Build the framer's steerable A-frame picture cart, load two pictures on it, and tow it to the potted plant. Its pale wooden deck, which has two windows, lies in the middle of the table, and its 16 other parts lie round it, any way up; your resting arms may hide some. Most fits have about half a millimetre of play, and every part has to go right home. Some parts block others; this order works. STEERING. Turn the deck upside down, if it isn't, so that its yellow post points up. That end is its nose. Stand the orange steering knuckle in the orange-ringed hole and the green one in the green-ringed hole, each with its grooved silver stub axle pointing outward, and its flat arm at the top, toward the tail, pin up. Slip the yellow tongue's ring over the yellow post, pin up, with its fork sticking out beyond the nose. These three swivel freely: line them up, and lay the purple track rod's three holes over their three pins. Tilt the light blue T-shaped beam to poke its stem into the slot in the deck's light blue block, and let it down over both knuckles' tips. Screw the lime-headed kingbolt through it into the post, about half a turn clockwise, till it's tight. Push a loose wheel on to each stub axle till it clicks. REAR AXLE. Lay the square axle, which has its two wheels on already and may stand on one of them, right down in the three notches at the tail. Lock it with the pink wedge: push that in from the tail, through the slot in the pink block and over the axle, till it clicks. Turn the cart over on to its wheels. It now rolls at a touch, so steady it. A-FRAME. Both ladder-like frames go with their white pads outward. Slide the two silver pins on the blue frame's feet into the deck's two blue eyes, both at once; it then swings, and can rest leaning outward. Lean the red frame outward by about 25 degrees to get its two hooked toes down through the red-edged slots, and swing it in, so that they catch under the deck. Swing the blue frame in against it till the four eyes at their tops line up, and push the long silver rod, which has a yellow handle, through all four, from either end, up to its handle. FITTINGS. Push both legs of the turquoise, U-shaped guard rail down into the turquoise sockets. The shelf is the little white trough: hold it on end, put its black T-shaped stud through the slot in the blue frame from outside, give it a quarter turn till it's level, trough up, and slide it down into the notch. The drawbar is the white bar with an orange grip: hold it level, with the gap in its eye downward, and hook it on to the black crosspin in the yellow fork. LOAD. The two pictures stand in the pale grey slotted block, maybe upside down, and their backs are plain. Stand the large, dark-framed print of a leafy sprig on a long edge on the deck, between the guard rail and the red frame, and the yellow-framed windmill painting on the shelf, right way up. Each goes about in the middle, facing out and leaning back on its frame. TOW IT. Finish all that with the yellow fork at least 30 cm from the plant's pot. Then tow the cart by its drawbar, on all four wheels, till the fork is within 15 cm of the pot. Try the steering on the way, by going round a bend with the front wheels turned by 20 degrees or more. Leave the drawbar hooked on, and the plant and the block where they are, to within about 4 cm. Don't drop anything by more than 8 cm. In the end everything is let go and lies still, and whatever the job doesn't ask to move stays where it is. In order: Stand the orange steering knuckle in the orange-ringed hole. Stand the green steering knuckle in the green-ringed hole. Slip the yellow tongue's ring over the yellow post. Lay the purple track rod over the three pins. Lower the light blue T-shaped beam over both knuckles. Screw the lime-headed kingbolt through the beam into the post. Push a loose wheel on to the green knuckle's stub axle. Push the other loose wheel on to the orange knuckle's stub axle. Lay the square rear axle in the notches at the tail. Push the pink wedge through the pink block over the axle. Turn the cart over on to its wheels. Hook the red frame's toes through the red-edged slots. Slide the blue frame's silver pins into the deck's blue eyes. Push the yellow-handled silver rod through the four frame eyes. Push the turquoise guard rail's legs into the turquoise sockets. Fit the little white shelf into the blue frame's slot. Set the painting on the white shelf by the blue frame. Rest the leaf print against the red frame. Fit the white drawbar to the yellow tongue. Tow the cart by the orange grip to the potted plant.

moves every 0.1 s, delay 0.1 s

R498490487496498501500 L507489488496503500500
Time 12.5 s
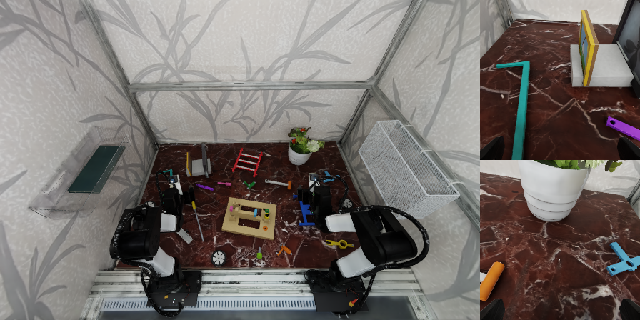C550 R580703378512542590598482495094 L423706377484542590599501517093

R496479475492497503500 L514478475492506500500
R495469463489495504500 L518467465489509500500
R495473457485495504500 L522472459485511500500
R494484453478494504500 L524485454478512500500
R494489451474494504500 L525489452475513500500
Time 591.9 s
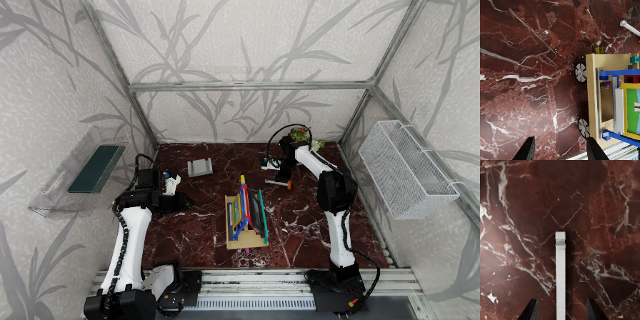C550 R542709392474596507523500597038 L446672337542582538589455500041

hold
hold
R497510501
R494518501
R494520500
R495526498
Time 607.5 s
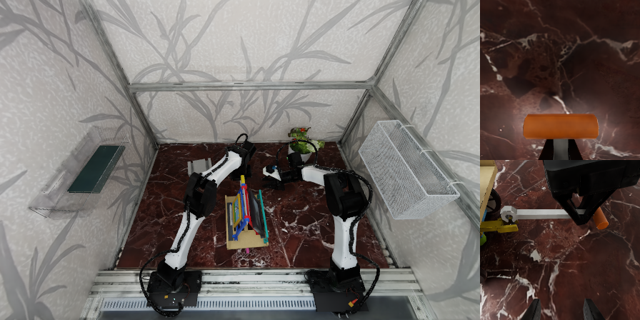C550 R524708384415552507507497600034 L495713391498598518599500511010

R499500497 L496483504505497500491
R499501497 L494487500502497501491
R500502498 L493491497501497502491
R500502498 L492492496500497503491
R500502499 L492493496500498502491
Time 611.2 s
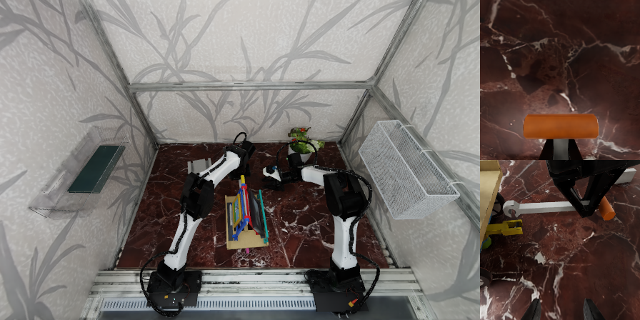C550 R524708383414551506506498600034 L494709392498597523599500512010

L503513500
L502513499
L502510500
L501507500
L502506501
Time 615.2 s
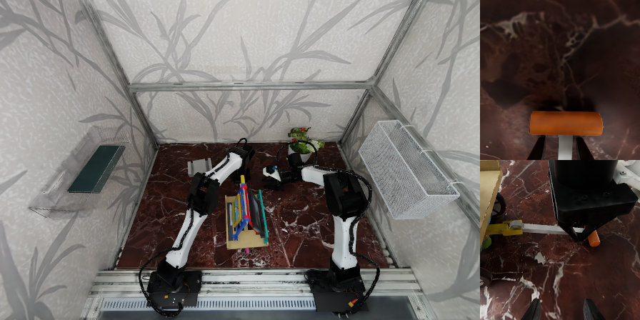C550 R524708383414551506506498600034 L496717391500600509600499510023

L494467502
L477465495497500498500
L462461491496500496500
R488483510500497500500 L448451483497500493500
R476465521500494500500 L445431482503501489500
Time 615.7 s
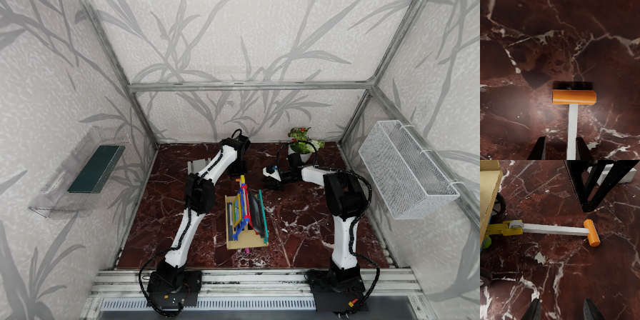C550 R523708383414551506506499600034 L489706392503600506599497512023

R463476534501491500500 L449422476508503486500
R457497536500489500500 L454425472511504484500
R468529522496491499500 L458439463511505484500
R479548510493493498500 L459451457511506485500
R490539501494495499500 L462460450513506486500
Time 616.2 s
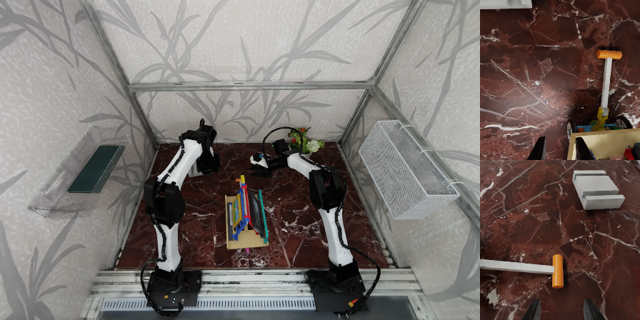C550 R509707397414551499496496600034 L464681378517598510597481516024

R493519505499496501500 L466464447515506486500
R495499506503497503500 L482474465513506489500
R495490505504498503500 L496483487511507493500
R496489502503498503500 L506494503507507496500
R497489502503498503500 L508502505504506498500
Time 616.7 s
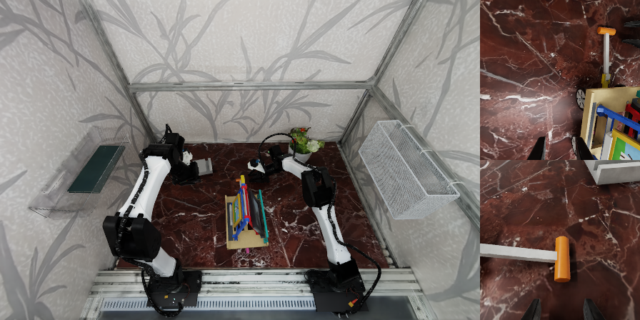C550 R507717398415553494494502600034 L452670362530593521594467512024

R497489502503498503500 L506503504503504499500
R497490502503498503500 L505503504503503499500
R497490502502498503500 L504502503502503499500
R498492501501499502500 L504500502502502499500
R499496500 L503499501
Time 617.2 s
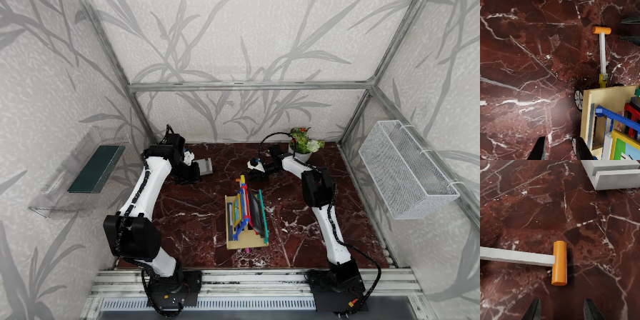C550 R507715399415552494493499600034 L453671363532592521594466509024

R500500498
hold
hold
hold
hold
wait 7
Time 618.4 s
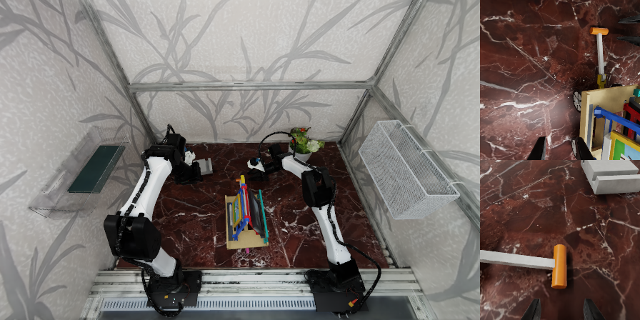C550 R507715398414551494492499600034 L453671363532592522593465508024

hold
hold
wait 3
R495503499
R490508499501501500500
R491507499
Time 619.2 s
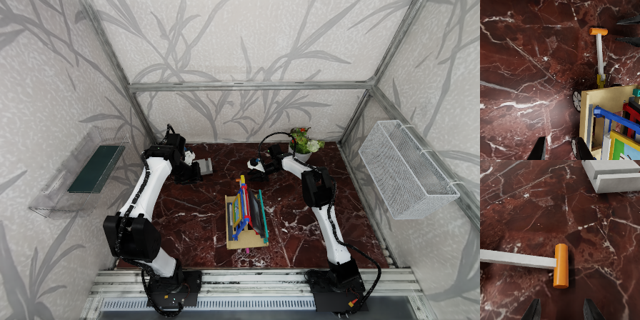C550 R506716397414551493492500600034 L453670363532592522593465508024

R489507501502502500500
R490504505503503500500
R492503507503503499500
R494502508503503499500
R494502508503503499500
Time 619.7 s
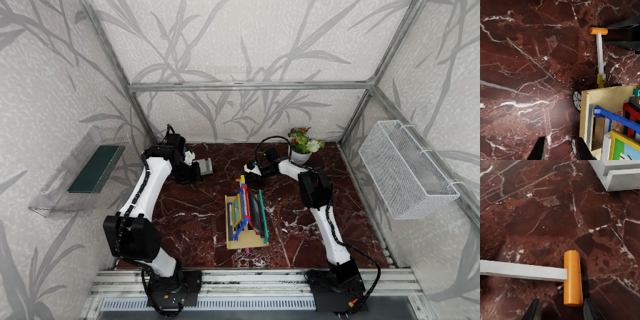C550 R502719395414551492492501600034 L453670363532592522593465508024

R494504508503503499500
R494506507502502499500
R494507506502502498496
R495507506502502498500
R497508507502502498500
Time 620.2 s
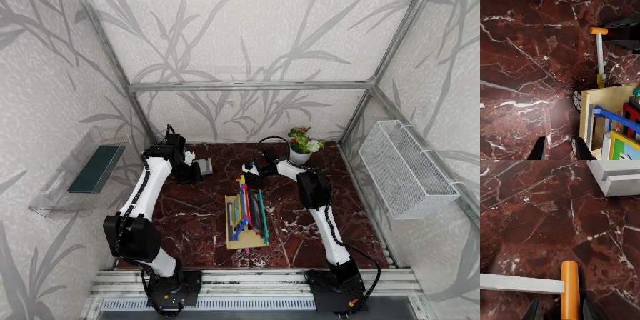C550 R499718395414550493492500600031 L453670363532592522593465508024

R499507507502502498500
R500507507501502498500
R501507507
R501507507
R500506507
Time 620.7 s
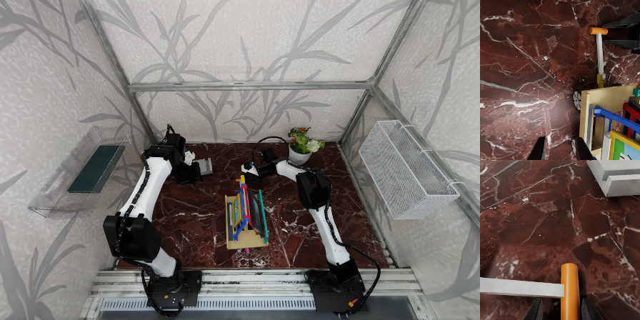C550 R499719396414551494493499600031 L453670363532592522593465508024

R500505505
R500502503
R501501502
hold
hold
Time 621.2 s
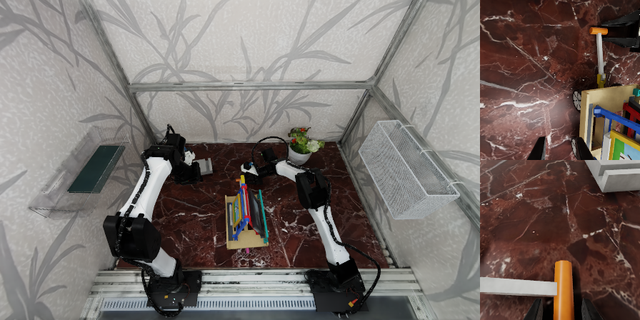C550 R499720397415552495494499600031 L453670363532592522593465508024

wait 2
R501501500500500500495
R500501500500500500495
R501501500500500500490
R501501500500500500490
R501500500500500500490
R500500500500500500491
